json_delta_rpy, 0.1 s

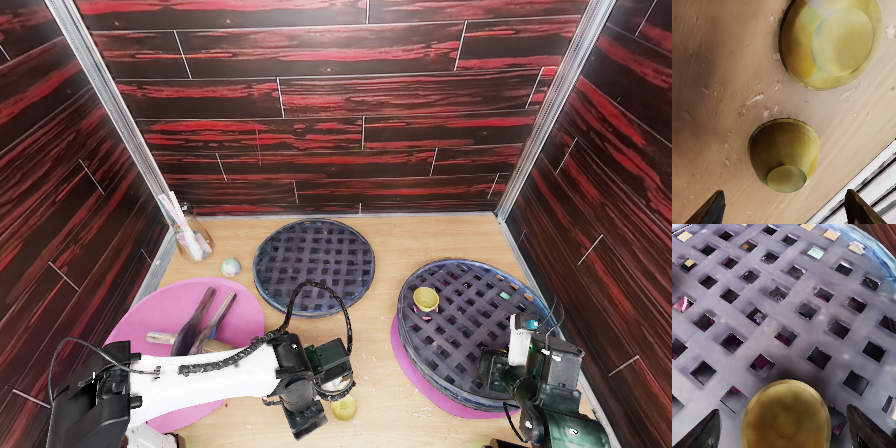R 188 -345 140, 70 -16 -70, -22 -97 -1, 80. L 116 67 55, 0 1 -100, -86 -50 0, 75. Camera -75 -27 796, 70 3 -71, 2 -100 -3

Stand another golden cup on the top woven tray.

{"right": {"position": {"x": 8.8, "y": 18.8, "z": 9.9}, "rotation": {"roll": 5.8, "pitch": 2.7, "yaw": 3.5}, "grip": 0.81}, "left": {"position": {"x": -0.5, "y": 1.0, "z": -8.0}, "rotation": {"roll": 0.1, "pitch": 0.2, "yaw": 0.0}, "grip": 0.81}}
